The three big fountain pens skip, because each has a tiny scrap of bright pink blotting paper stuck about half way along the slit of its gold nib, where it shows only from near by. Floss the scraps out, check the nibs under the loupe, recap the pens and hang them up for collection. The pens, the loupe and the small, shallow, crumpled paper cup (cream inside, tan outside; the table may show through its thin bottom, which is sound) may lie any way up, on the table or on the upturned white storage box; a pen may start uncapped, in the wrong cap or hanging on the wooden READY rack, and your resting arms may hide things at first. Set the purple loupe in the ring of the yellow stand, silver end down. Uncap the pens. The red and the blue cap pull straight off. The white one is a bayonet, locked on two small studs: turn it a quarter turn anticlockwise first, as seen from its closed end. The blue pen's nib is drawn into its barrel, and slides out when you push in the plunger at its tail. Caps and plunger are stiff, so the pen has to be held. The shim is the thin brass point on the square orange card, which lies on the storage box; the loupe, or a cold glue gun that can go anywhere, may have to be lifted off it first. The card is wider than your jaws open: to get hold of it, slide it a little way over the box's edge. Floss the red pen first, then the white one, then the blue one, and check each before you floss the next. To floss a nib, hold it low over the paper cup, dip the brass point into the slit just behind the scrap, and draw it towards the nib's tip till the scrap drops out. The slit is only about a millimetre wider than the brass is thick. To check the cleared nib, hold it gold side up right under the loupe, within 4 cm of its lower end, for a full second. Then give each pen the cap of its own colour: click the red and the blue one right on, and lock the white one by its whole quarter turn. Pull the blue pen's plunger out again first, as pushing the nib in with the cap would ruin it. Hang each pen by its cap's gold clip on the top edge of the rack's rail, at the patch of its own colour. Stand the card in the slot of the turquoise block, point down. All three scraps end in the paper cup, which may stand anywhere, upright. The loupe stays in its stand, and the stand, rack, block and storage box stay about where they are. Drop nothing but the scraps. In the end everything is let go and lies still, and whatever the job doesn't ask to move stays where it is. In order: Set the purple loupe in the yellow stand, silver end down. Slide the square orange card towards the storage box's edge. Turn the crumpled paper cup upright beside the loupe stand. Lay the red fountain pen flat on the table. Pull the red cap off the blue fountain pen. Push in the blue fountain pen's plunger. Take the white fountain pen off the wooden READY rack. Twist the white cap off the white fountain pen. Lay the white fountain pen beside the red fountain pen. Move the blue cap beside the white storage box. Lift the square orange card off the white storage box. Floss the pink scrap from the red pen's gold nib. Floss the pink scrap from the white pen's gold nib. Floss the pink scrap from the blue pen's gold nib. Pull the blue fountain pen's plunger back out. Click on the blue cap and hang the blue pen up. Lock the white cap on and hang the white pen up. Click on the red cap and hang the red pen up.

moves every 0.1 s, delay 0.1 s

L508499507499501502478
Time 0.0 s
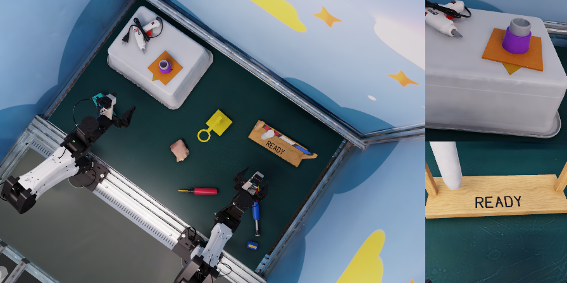C586 R548840243552550569581497441092 L417821315554534577584488447092

L516498514499503503478
L528492525499505505488
L538485532500508505500
L548477542501510506500
L555472547502512507500
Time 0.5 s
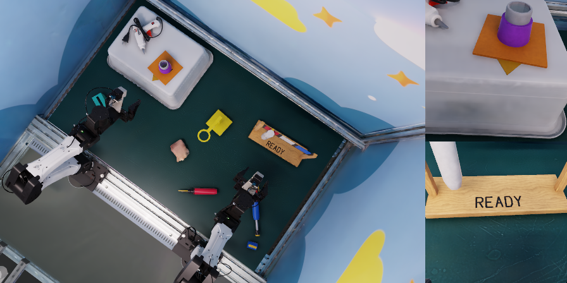C586 R548840243552550569581497441092 L425825322553545571582491444071

L553476545502512508500
L547485538500512509500
L535492528499510508500
L528496523498508508500
L516499512498506506500
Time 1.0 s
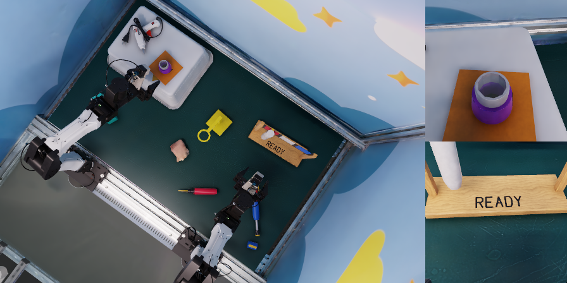C586 R548840243552550569581497441092 L445817340558550564575498434071

L507500506499504504500
L501501501499502502500
L501499502
L502498503
L502497503
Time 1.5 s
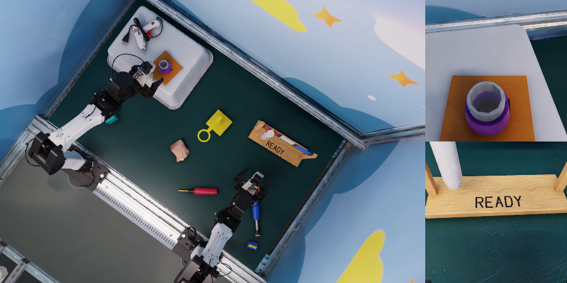C586 R548840243552550569581497441092 L447818341558554561573500431071

L502497503
L501498502
hold
hold
hold
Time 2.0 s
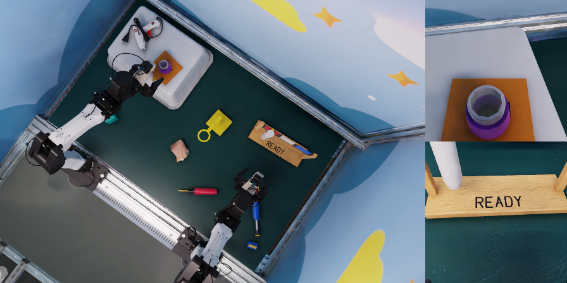C586 R548840243552550569581497441092 L448817342559553561572500431071

L501500503
L501501505
L504504510
L506507513
L512510517
L516511519
L518509518503500498500
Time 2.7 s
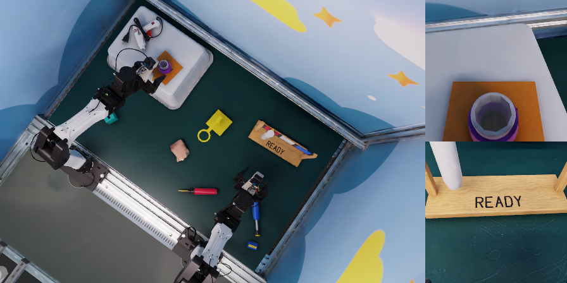C586 R548840243552550569581497441092 L449822346557556560573500431071

L517505516503500498500
L513500511503500497500
L510495508504500497500
L506493504503500497500
L505493503503500498500
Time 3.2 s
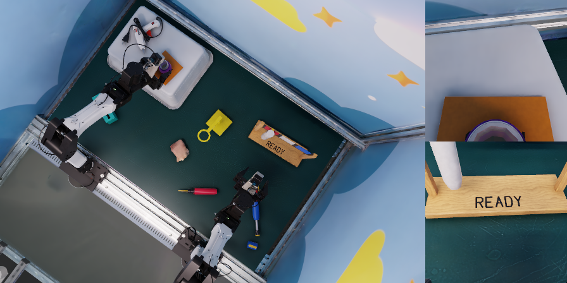C586 R548840243552550569581497441092 L454826351558555560573500431071

L504495502
L504496501
L503497501
L503498501
L502498501502500499460
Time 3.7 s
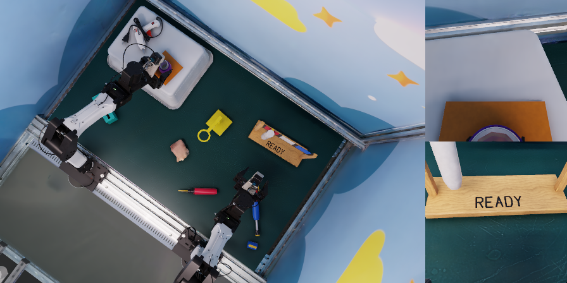C586 R548840243552550569581497441092 L454825351558554561573500431071

L502499501501500499460
L501500501501500500460
L500501500500500500465
L500501500500500500466
L500501500500500500466
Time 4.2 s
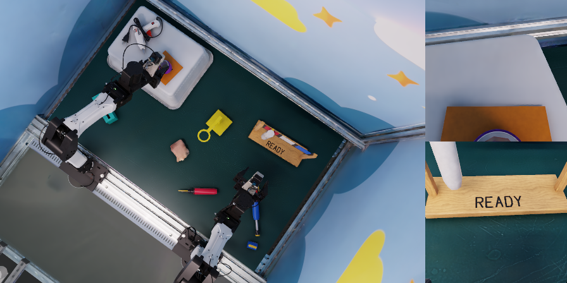C586 R548840243552550569581497441092 L454824352558553562573500431036

L500501500
L499501499
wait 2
R493493505504500503486 L499494499
R486487511508500506487 L499487499
R472473521516500512493 L502473495497499497490
R461457531523500517500 L505459491494499493490
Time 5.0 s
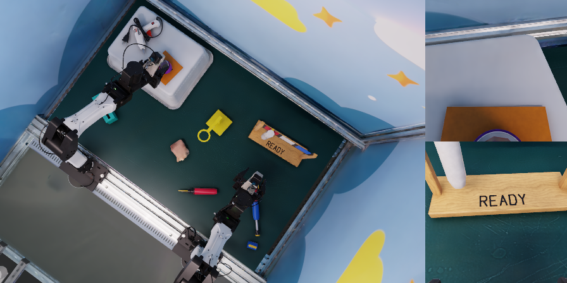C586 R545841245550551570581501442079 L455824352558553561573500431036

R459448535526500520500 L511454481487498484490
R463447534526502522500 L516456470481497477490
R461449533526502526500 L523458455470497468490
R456449534526501530500 L529455446462497461490
R454445536526499533500 L532454441454497459490
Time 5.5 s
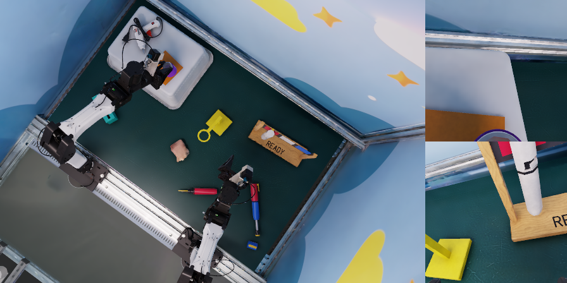C586 R527825259535540585579536450079 L461814346566552554573473437036

R454440537526499534500 L532454439450498459490
R454440536525498536500 L532455439446499462490
R452443537522496538500 L531455440443500464490
R456451534518495537500 L528455444445501469490
R459456532516494535500 L526453448449502473490
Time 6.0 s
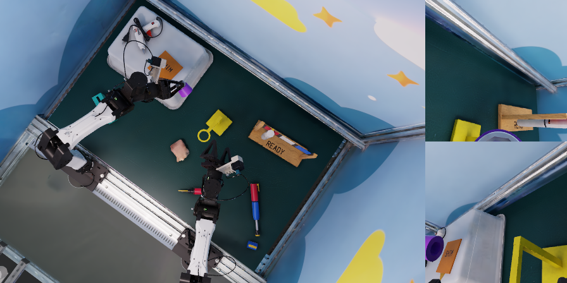C586 R507805274517524596558576471079 L474805325585544529551417476036

R458456532514492536500 L524450451452503476490
R454452534514490538500 L523448453453504478490
R460454530513490533500 L516454464465504483490
R467460523511492528500 L510463474475504488490
R481473512507495518500 L503472485486502492490
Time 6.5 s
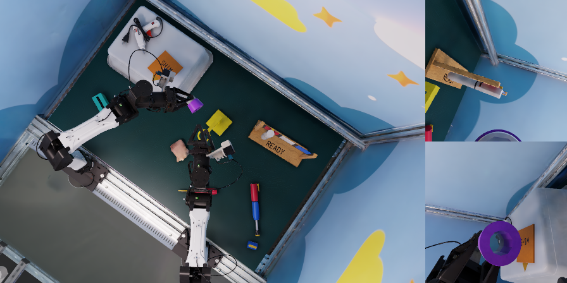C586 R491791287499513599523596487079 L484796310594534507531408525036

R489481506505497511500 L501477490492502494490
R494485502505498506500 L500479492496502495490
R496486502504499503500 L500480493498502495490
R496486502504499502500 L500480493499502496490
R496486502504499501500 L500481494500502496490
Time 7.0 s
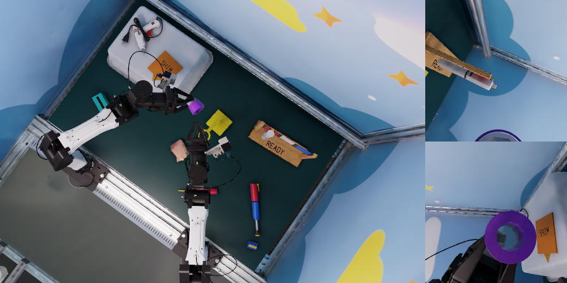C586 R488788289496511599511599490079 L485794309595532504529410534036

R497488502504499501500 L499482494501501496490
R498492501503499500500 L499488495
R499496501 L498491496
R499498500 L498492498
L498495499
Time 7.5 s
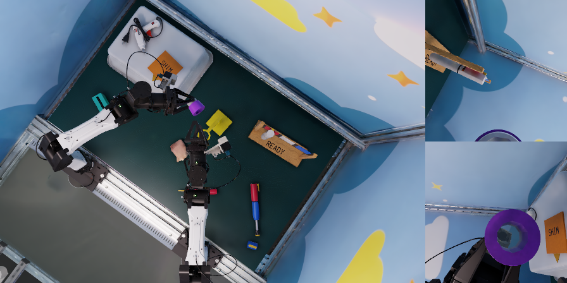C586 R487785289495508600511599493079 L485790307596529503526409533036

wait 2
L500502501
L500503501
L500502501
L500502501
L500503501
L500502501
L500503501
L500502501
R500501505 L500502501500500501505
R501503509 L500502501
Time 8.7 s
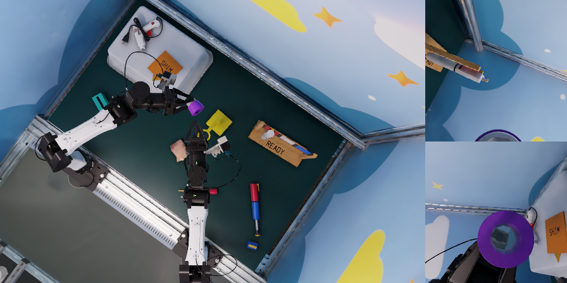C586 R487785289494507600511599493079 L485788307596528503525409533036

R501505519 L500502501
R500508526500501499500 L500502501
R500507531 L500502501
R500505532 L500502501
R501502528 L500502500
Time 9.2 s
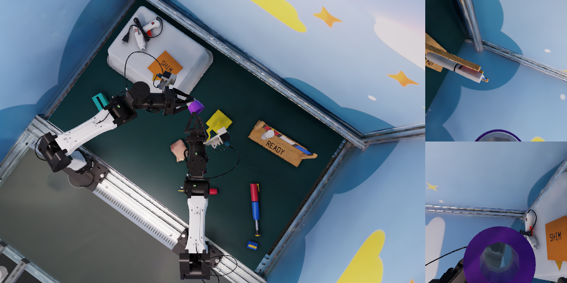C586 R486788298494508599511599492079 L485788307596528503525409533036

R502500523 L500502500
R502500515 L500502500
R502500510
R502501505
R502502503
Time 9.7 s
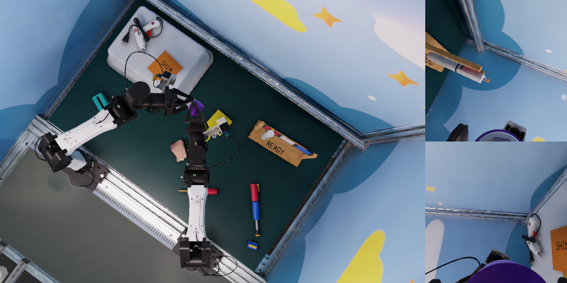C586 R486787305494507600511599494079 L485789307596528503526409533036

R502503502
R503503502
R503503502
R503503502
R503503502500502500495
R502502501500501500495
R502500500500501500490
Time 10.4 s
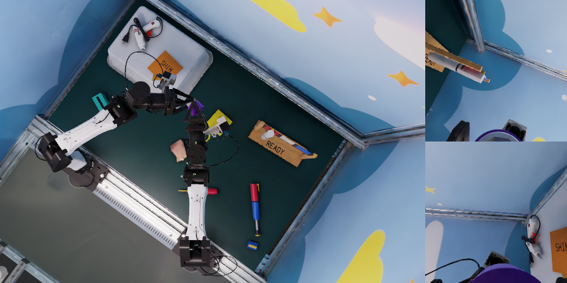C586 R486788306494507600511599493076 L485789307596528503526409533036

R501500500500500500490
R501500500500500500490
R500500500500500500490
R500500500500500500490
R500500500500500500490
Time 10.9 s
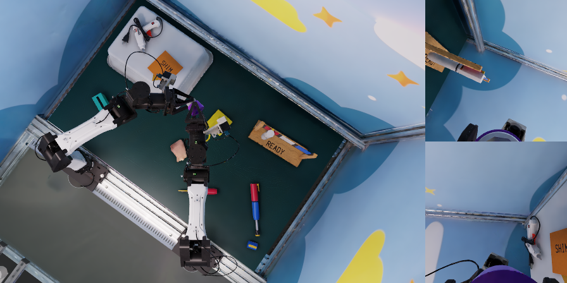C586 R486788306495507600511599493057 L485789307596528503526409533036

R500500500500500500490
R500500500500500500490
R500500500500500500490
R500500500500500500495
R500500500500500500495
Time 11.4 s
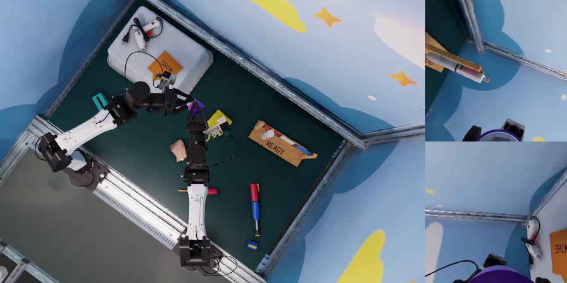C586 R487788306495507600511599493049 L485789307596528503526409532036

R500500500500500500495
R500500500500500500505
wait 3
L500501501499500500522
L500501501499500500522
L500501501499500500515
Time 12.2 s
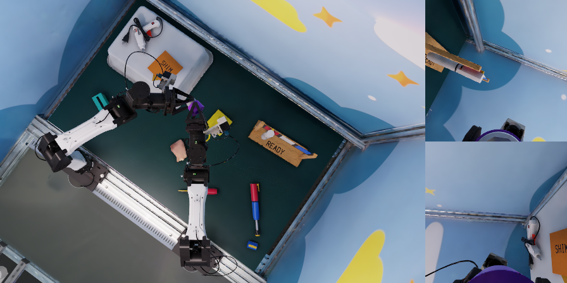C586 R487788306495507600511599493049 L485789307596528503526409532049

hold
hold
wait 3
L497500499
L494499499
L482497499501500500500
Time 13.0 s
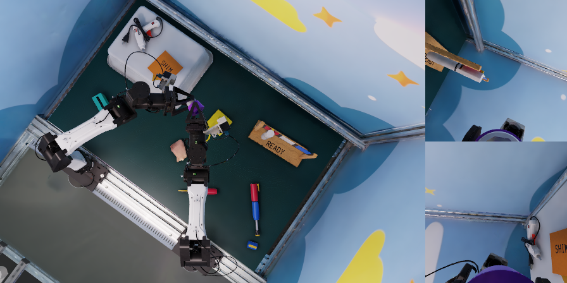C586 R487788306495507600511599493049 L485789307596528502526409533057

L471495499
R501505494496500493500 L461496506510499505495
R502510489492499487500 L458494512519498509495
R505521477484497473500 L461501521531499518491
R507527466477495462500 L463509528539499526494
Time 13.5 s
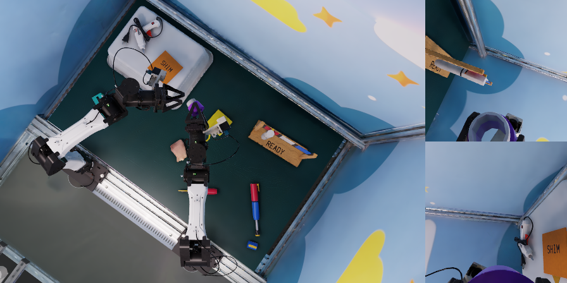C586 R487791306495512599519598489049 L475787311595531507528408525052

R509530456473491454500 L464512535544501532500
R510534450470488450500 L463519538545503537500
R512541449467483448500 L463528541543507543500
R514547448464480448500 L462536541541510548500
R514543450465478453500 L462537537536513549500
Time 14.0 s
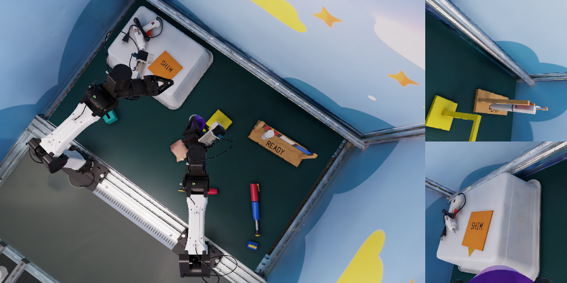C586 R488802293497544590568566470049 L465785325582550527556420477048

R513535452468477458500 L462535531531514548500
R512528453471475463500 L460532530528518549500
R512526454472474466500 L458530531526522552500
R511519463478480475500 L461528526520521547500
R508512471484486483500 L464528519514518541500
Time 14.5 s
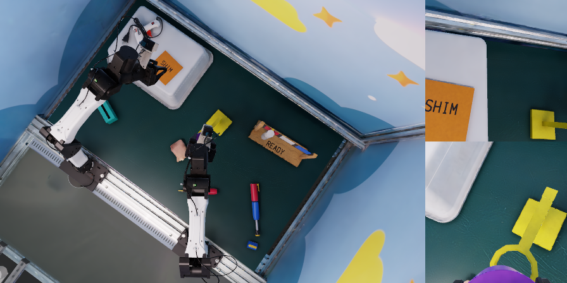C586 R492816279502573568597515480049 L456790341557571540576472442048

R506505480490492491500 L470526505507513530500
R505502486494496495500 L478519498502508521500
R505499490497499498500 L483514496500504513500
R505498491 L488510497500502509500
R504498492 L490510498499501507500
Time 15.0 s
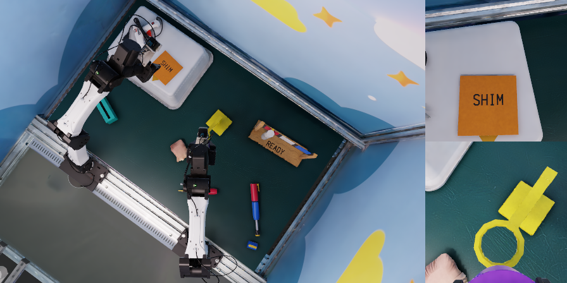C586 R493818275504579562599503490049 L450794344543580542572497430048

R504498492 L491510498498501506500
R503498493 L493509497498500505500
R502497494 L495507499498500503500
R501496496 L497505500
R500497497 L499504500
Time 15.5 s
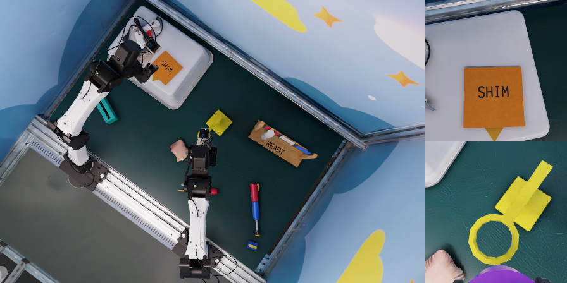C586 R494818273505580560599502490049 L447796344540582541571501430048

L500503500
R500502500 L501503500
R500503500 L501502500
R500503500
R500503500 L501499501
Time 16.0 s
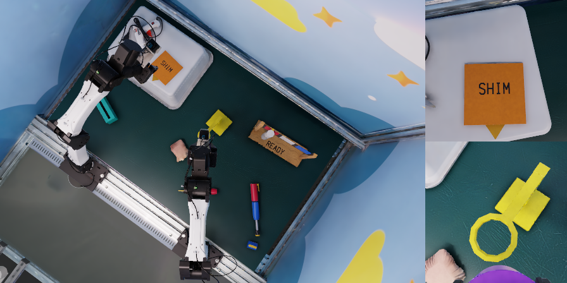C586 R494817273505579561599502490049 L447797343539583540571501430048

R500503500 L501499501
R500503500 L501499501
R500503500 L501499501
R500503500 L501499501
R500502500
L501499501
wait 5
R500503507499500500500 L507511507
R500505513498500499500 L515521515
R499508524497500499500 L523535523
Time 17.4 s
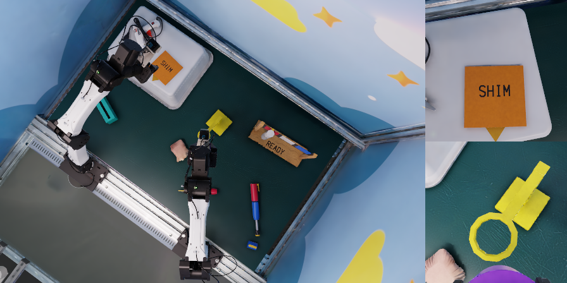C586 R494818273505580560599502489049 L448798345539583540571501430048

R498507534497500498500 L529543528
R498505531 L531545530
R498505523 L533541531
R497504513 L533537531503499498500
R496501511 L534532532504499497500
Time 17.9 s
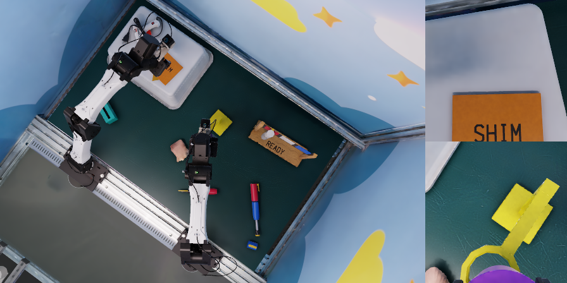C586 R495823282507582556599500488049 L457818355536585537571500430048

R496498510 L529522526504499497500
R496498509 L525516520504500497500
R495497509 L518510511503500497500
R495498508 L515507506503500497500
R496498508 L511503502503500497500
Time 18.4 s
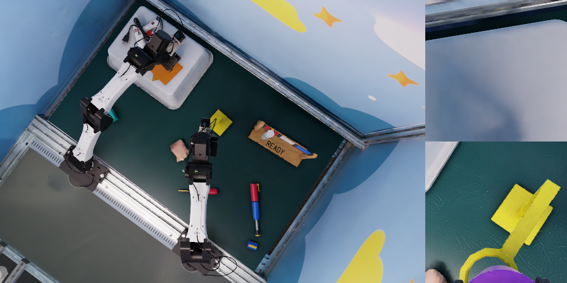C586 R495824282507582556599500488049 L464831365537585539572501430048

R496498508 L508504499
R496498507 L505506496
R496498505 L504501495
R497498502 L501504492
R499498501 L499507490
